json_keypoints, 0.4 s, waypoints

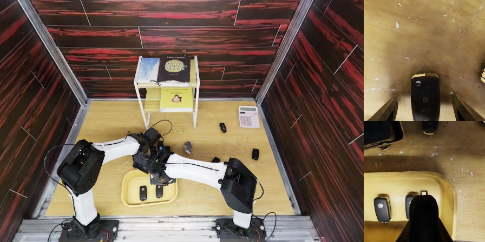R 182 16 105, 24 2 -97, 8 -100 0, 31. L 320 120 17, 24 7 -97, 30 -95 0, 68. Camera -121 -53 891, 62 -1 -79, -1 -100 1
{"right": {"points": [152.4, 13.0, 221.4, 179.7, 40.7, 105.1, 183.7, -9.7, 105.0]}, "left": {"points": [290.6, 111.7, 133.0, 332.9, 78.2, 17.1, 306.5, 162.6, 16.8]}}

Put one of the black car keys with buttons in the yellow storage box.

{"right": {"points": [152.8, 13.0, 173.7, 180.5, 36.3, 57.6, 184.2, -3.3, 57.3]}, "left": {"points": [290.6, 111.7, 133.2, 325.7, 101.2, 17.1, 313.7, 139.5, 17.0]}}
